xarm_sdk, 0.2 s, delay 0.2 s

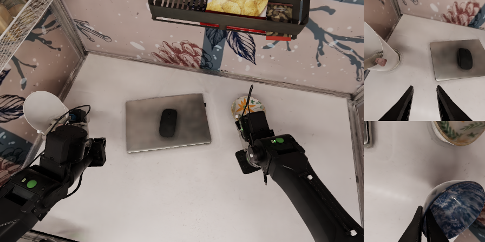R 385 -176 81, 24 -14 -96, 48 -84 25, 5. L 315 288 159, 66 13 -74, 22 -97 2, 41. Camera 148 0 758, 42 9 -90, 21 -98 0
right.set_servo_cartesian([384.6, -176.2, 81.4, 165.6, -7.7, 31.8])
right.set_gripper_position(50)
left.set_servo_cartesian([314.7, 287.8, 159.4, 178.1, -42.5, 14.2])
left.set_gripper_position(398)

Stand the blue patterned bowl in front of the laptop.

right.set_servo_cartesian([339.1, -139.9, 88.3, 165.3, -9.1, 34.4])
right.set_gripper_position(0)
left.set_servo_cartesian([315.7, 296.6, 165.3, 166.4, -38.0, 33.0])
left.set_gripper_position(395)
